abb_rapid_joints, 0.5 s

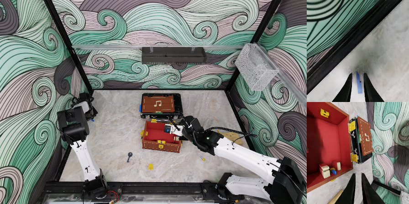R joints 45 70 45 -16 19 -53, 289 -95 180, 75 27 -60, 65 -14 75, 15. L joints 19 125 87 -30 -11 -23, 453 498 17, 29 31 -91, 71 -71 -2, 26. Camera -139 40 871, 65 1 -76, 0 -100 0
T_ROB_R: MoveAbsJ [44.7,69.6,45.4,-16.3,19.3,-53.2], vmax, fine, tool0;
T_ROB_R: g_MoveTo 15.0;
T_ROB_L: MoveAbsJ [19.2,125.4,86.9,-29.6,-11.4,-23.0], vmax, fine, tool0;
T_ROB_L: g_MoveTo 25.6;

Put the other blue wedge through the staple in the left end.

T_ROB_R: g_MoveTo 15.5;
T_ROB_L: MoveAbsJ [19.3,125.6,86.1,-29.4,-10.4,-23.3], vmax, fine, tool0;
T_ROB_L: g_MoveTo 24.5;
